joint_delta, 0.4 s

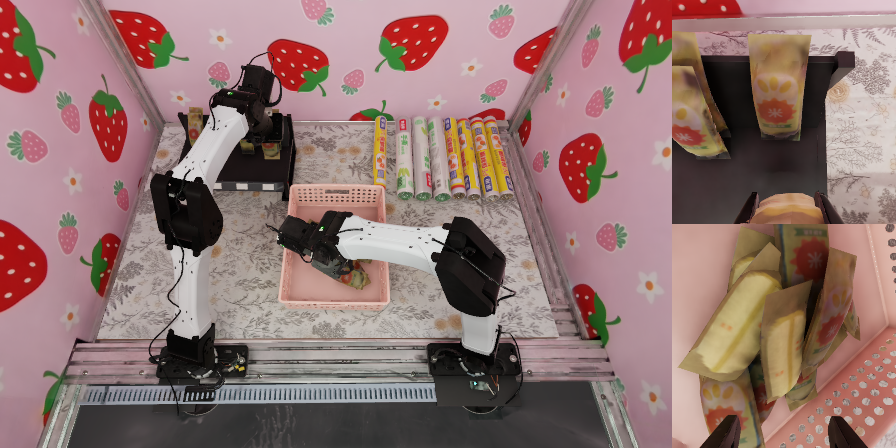R joints 65 109 84 -60 28 5, 232 -7 94, 45 -14 -88, 74 -50 46, 54. L joints -16 128 128 -58 -7 -11, 536 177 178, 53 -2 -85, -4 -100 0, 32. Camera -167 -3 889, 51 1 -86, -1 -100 -1

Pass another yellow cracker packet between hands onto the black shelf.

R495497481493502500499 L505522518514489514498
